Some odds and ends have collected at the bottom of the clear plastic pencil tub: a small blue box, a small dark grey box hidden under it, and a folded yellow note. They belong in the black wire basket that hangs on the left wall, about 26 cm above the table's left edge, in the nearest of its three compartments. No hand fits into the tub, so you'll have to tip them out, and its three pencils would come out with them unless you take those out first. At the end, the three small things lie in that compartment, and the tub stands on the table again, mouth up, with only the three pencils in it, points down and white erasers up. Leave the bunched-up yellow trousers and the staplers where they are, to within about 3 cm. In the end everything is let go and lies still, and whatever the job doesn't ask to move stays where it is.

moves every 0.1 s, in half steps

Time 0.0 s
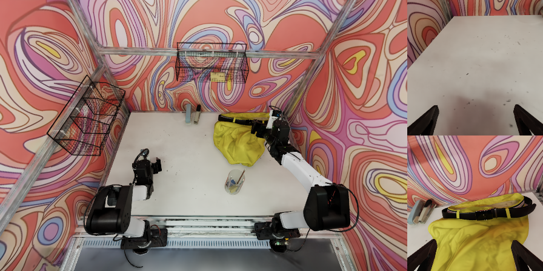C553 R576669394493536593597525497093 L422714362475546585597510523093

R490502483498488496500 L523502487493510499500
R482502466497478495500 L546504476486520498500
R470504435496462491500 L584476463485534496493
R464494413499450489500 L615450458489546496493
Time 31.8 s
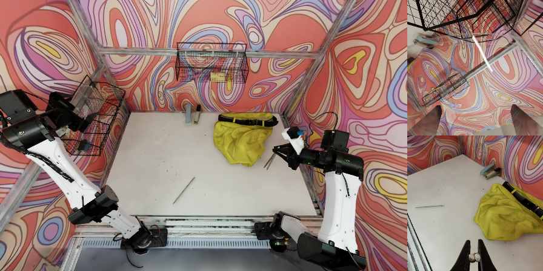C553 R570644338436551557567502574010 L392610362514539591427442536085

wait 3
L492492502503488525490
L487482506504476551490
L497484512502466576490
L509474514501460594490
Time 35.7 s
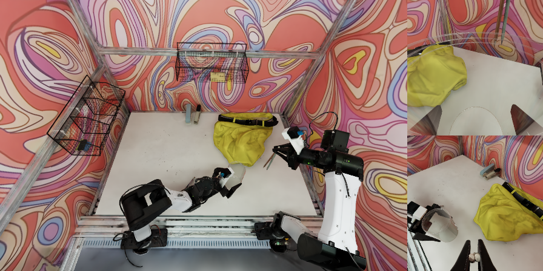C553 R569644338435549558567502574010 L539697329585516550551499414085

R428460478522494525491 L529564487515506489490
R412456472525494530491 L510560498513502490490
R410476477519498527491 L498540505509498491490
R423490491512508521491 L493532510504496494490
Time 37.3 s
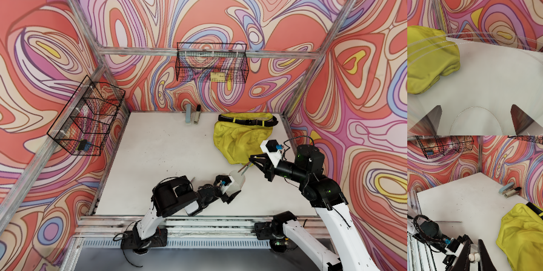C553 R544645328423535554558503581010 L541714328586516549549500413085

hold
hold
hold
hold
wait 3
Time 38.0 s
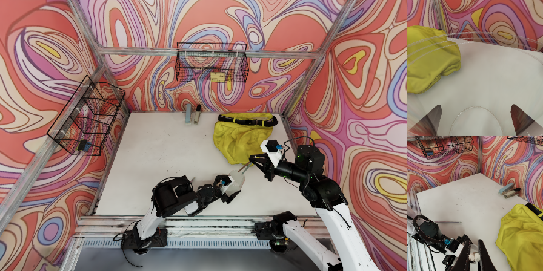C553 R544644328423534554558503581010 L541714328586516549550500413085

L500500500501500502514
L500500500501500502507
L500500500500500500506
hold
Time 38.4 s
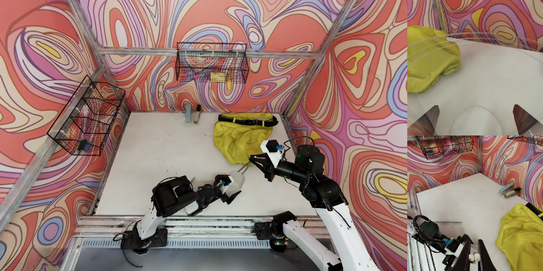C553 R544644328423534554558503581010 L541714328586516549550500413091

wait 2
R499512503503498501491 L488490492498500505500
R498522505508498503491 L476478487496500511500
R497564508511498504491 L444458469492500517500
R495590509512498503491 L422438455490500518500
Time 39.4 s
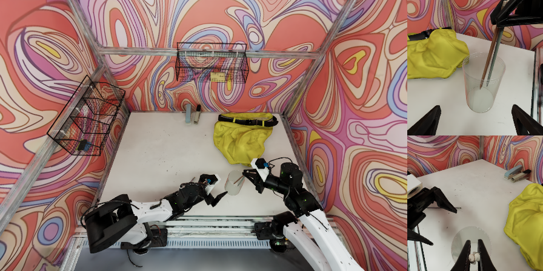C553 R544677327423537552558505581010 L518695320580532550554498416085

R497542503510498502491 L387564488428484577485
R499528503508500503491 L396562493424484579491
R500512504507500501491 L396558493423484582487
R500500504507500501491 L393558488421484582491
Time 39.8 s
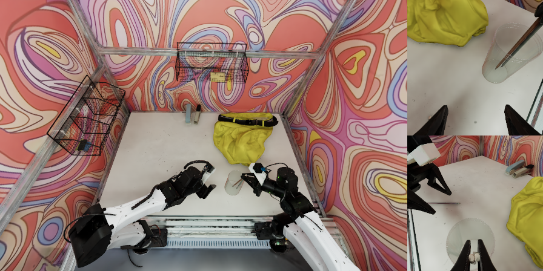C553 R544684327423537552558505581010 L507697326560567544564493423067

R501490506507500501526 L393560483421486582486
R501490506505500502526 L391554478423488582491
R499484494495496498521 L388536481426488578487
R501480482484492494500 L389520483430488576491
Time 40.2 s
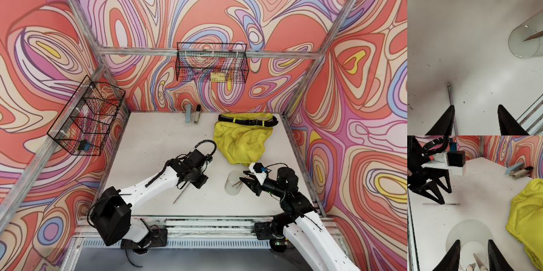C553 R544683327423537552557505582035 L495703330527594521574494433051

R516438477481488491510 L397516490434486572486
R532398479482484489509 L403516494436486571491
R566372496484492490523 L419530500448488559490
R585372503484496490518 L434542506456488549494
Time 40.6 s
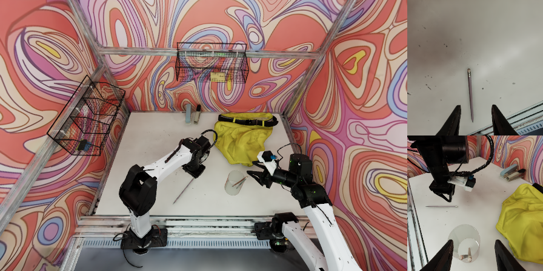C553 R552664331427543553560504580056 L487708337499600499580500440036

R593392510482502489523 L456552500472494530500
R585404512482502490514 L479552503487496515500
R560426506490502493513 L487556495494500507500
R541440503497504495506 L489564490495500504500
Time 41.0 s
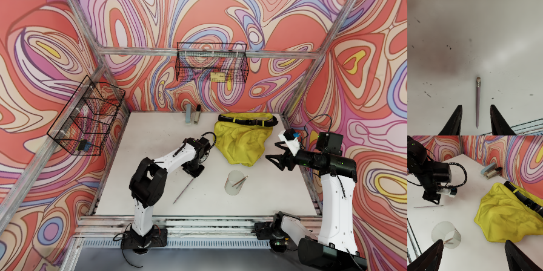C553 R569648340436550558568502573078 L485717339493600494581502442034

R512470488 L490560478489502505500
R499480483 L494548472485502505500
R493494485495496503500 L495526476486502504500
R494496487495496504500 L495510476488502503500
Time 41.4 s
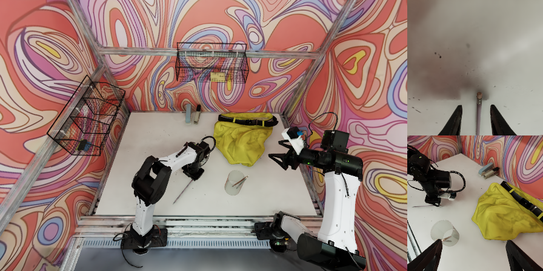C553 R570645339437551558568501573079 L485724339492599493581502442034

R496494491 L491504476489502505500
R497494493 L488504475487502506500
R495494494 L487502473487500506500
R495496494 L487502473487500506500
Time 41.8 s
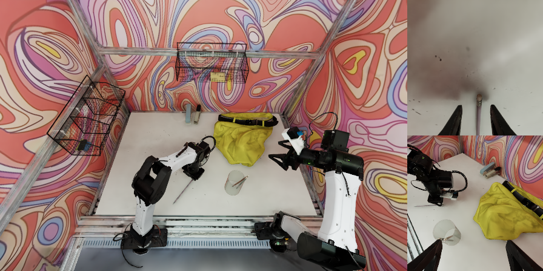C553 R570645338436551557567502574079 L485724339493599493581502442034

R497496497 L488502475489500505500
L490502478489500505500
L492502484491500504500
L496500491
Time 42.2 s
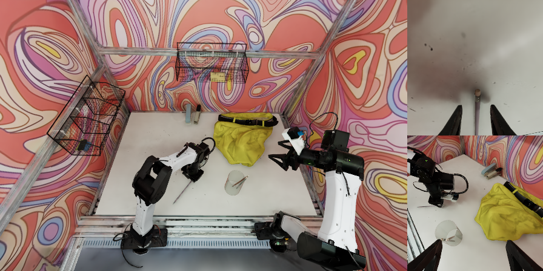C553 R569644338435550556567503574080 L484725336491599488581501442034

hold
L501496502
L503496505
L503496505
L503496505
L503496505
L503496505
L503496505
L503496505
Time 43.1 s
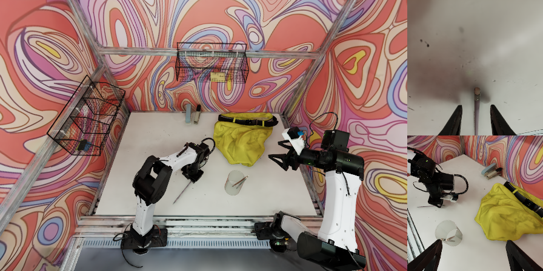C553 R569645338435550556567503574080 L483725336490599487581500442034

L502498504
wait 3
L501520502
L503540501
L503538501502500499494
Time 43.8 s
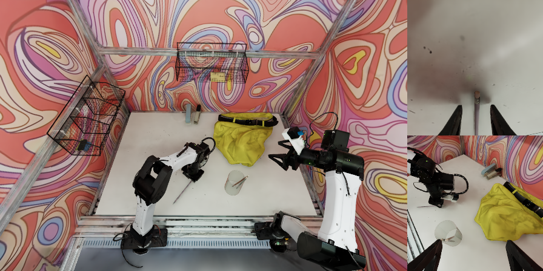C553 R570644338435550557567503574080 L484726337491599489581500442033

L497536495498500501494
L496524495
L496518495
L495518494
L497518493
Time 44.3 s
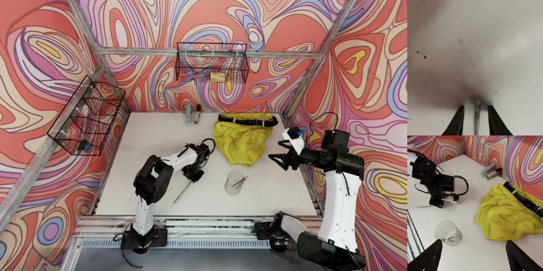C553 R570644338435550557567503574080 L484727337491599489581500442029

L497516493497500503471
L497516493499500503471
L494516492497500503489
L494516492497500503495
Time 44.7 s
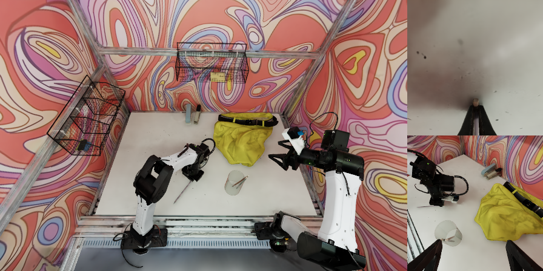C553 R570644338435550557567503574080 L484727337491599489581500442006

L495516494497500503495
L495516494497500503495
L487468482494500505495
L479422470490500507495
L496372478500502496495
L518324492513504481495
L558294506541510450495
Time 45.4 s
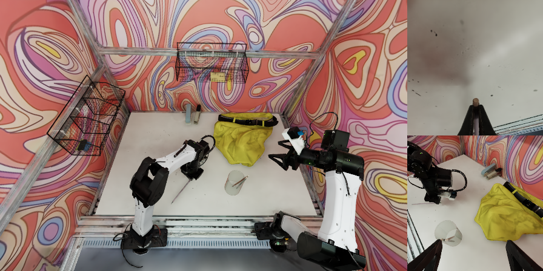C553 R570644338435550557567503574080 L485715336494599489581498441006

L583290508558514429495
L585300494563518422495
L583314493565518422495
L577320495565516422495
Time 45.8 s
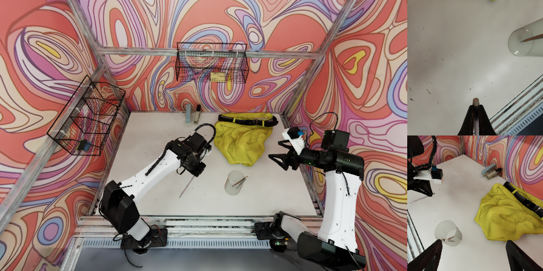C553 R570644338435550557567503574080 L495687334529594518574490433006

L576316498567516421495
L576302498570514417495
L575290496572514412495
L570278494575514408495
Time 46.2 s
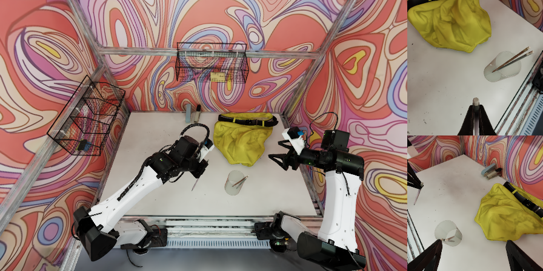C553 R570644338435550557567503574080 L504666332560570539564488424006

L565268492576512408495
L566264490580508406495
L566262485581504403495
L589318479572504412495
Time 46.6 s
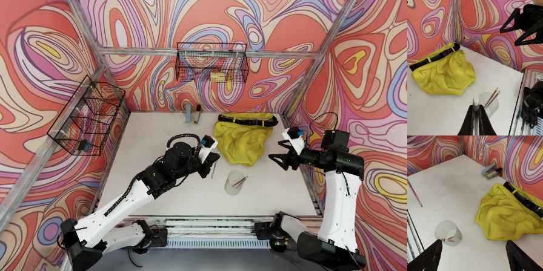C553 R570644338435550557567503574080 L516645329582529549554491416006

L606366477561502421495
L598434475543502441495
L578482477530500455495
L530494493522496470495
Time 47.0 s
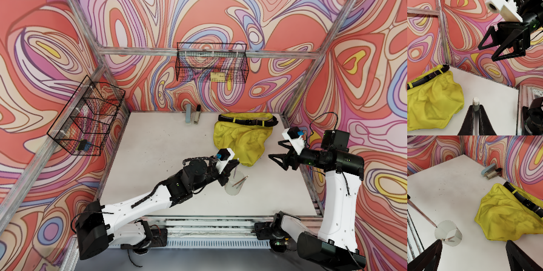C553 R570644338435550557567503574080 L534651325588510547547495412006

L502490504517494479495
L488458508515494480495
L488440503514496478495
L491434504512496479495
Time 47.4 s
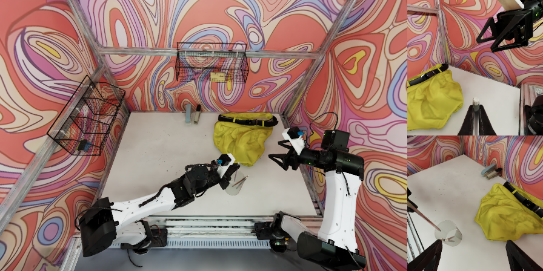C553 R570644338435550557567503574080 L534655324588508547547496412006

L491438504511496482495
L491444504510496484495
L491444504510496484495
L490448502509496485495
